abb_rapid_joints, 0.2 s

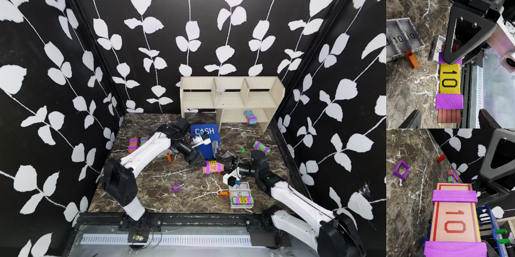R joints 25 57 25 8 -47 -78, 213 -74 185, 27 93 -26, 53 8 84, 51. L joints -33 94 84 -63 51 26, 222 9 219, -26 -76 -60, -83 -14 54, 61. Camera -134 55 883, 64 0 -77, 1 -100 1
T_ROB_R: MoveAbsJ [24.9,56.5,25.1,8.4,-47.4,-78.3], vmax, fine, tool0;
T_ROB_R: g_MoveTo 51.3;
T_ROB_L: MoveAbsJ [-33.4,94.3,84.2,-62.6,50.8,26.0], vmax, fine, tool0;
T_ROB_L: g_MoveTo 61.4;

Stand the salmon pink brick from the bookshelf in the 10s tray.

T_ROB_R: g_MoveTo 35.1;
T_ROB_L: MoveAbsJ [-35.3,95.4,82.7,-57.3,50.4,23.1], vmax, fine, tool0;
T_ROB_L: g_MoveTo 61.2;
